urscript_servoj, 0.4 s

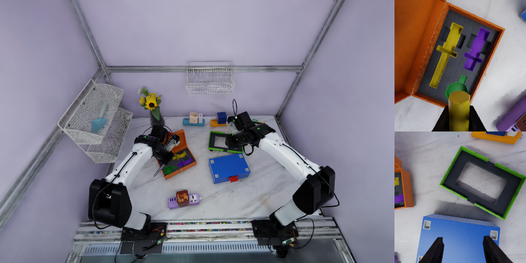R joints 27 92 86 -53 2 8, 360 -122 204, 47 21 -86, 33 -94 -5, 48. L joints -13 85 69 -56 9 24, 306 200 140, 26 -22 -94, -64 -77 1, 20. Camera -128 63 874, 64 -1 -77, -2 -100 0
servoj([0.4765, 1.5993, 1.4941, -0.9171, 0.0304, 0.1410]) # right
rq_move(123) # right
servoj([-0.2333, 1.4892, 1.2047, -0.9821, 0.1573, 0.4167]) # left
rq_move(199) # left

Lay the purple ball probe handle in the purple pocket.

servoj([0.3149, 1.5759, 1.4933, -1.0736, -0.0459, -0.0140]) # right
servoj([-0.3342, 1.6425, 1.3167, -0.9403, 0.0710, 0.5253]) # left
rq_move(241) # left
